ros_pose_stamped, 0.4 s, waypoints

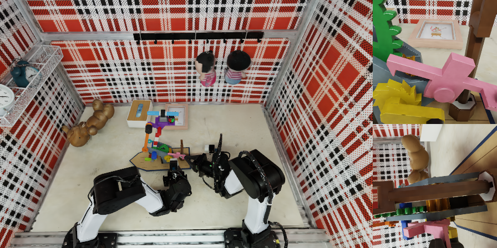R 319 -68 93, 55 81 -20, -11 -17 -98, 0. L 301 -14 66, 99 4 -16, 4 -100 2, 13. Camera -133 -64 879, 64 0 -77, -1 -100 -1
right_pose: {position: {x: 0.3189, y: -0.0677, z: 0.0935}, orientation: {x: -0.741, y: 0.229, z: -0.188, w: 0.603}}
right_gripper: {position: 0.0000}
left_pose: {position: {x: 0.3005, y: -0.0143, z: 0.0662}, orientation: {x: -0.763, y: -0.022, z: -0.646, w: 0.006}}
left_gripper: {position: 0.0128}

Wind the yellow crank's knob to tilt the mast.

right_pose: {position: {x: 0.3190, y: -0.0676, z: 0.0937}, orientation: {x: -0.740, y: 0.229, z: -0.189, w: 0.604}}
left_pose: {position: {x: 0.2993, y: -0.0147, z: 0.0661}, orientation: {x: -0.767, y: -0.015, z: -0.641, w: 0.014}}
left_gripper: {position: 0.0106}
